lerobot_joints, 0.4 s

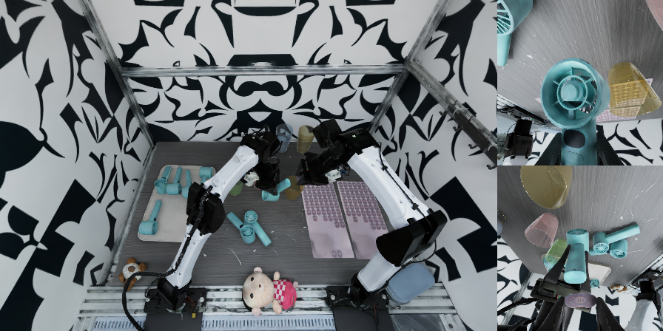R joints 23 98 108 -81 -19 111, 316 -115 265, 16 43 -89, -98 -4 -19, 27. L joints -37 135 138 -84 26 -110, 343 -44 158, -15 -43 -89, 95 -32 -1, 31. Camera -119 66 887, 62 -1 -78, -1 -100 0
{"right_j1.pos": 23.3, "right_j2.pos": 97.9, "right_j3.pos": 108.2, "right_j4.pos": -80.8, "right_j5.pos": -19.5, "right_j6.pos": 110.6, "right_grip.pos": 30, "left_j1.pos": -37.4, "left_j2.pos": 134.8, "left_j3.pos": 138.4, "left_j4.pos": -84.0, "left_j5.pos": 25.7, "left_j6.pos": -110.5, "left_grip.pos": 34}

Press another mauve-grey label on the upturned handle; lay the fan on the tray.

{"right_j1.pos": 25.0, "right_j2.pos": 101.2, "right_j3.pos": 109.8, "right_j4.pos": -78.6, "right_j5.pos": -19.8, "right_j6.pos": 112.4, "right_grip.pos": 23, "left_j1.pos": -37.4, "left_j2.pos": 134.8, "left_j3.pos": 138.4, "left_j4.pos": -84.0, "left_j5.pos": 25.7, "left_j6.pos": -110.5, "left_grip.pos": 19}
